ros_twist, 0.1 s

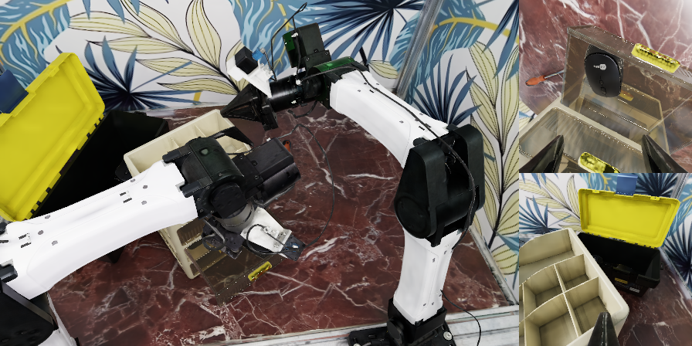R 393 -11 297, 3 95 -32, 100 -2 2, 0. L 195 -17 213, 31 -11 -94, -73 62 -31, 72. Camera -120 -7 774, 60 -8 -80, -13 -99 0

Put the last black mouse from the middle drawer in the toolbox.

right_twist: {linear: {x: 0.000, y: 0.000, z: 0.000}, angular: {x: 0.00, y: 0.00, z: 0.00}}
right_gripper: {position: 0.000}
left_twist: {linear: {x: 0.010, y: -0.007, z: -0.073}, angular: {x: 0.08, y: 0.07, z: 0.02}}
left_gripper: {position: 0.073}
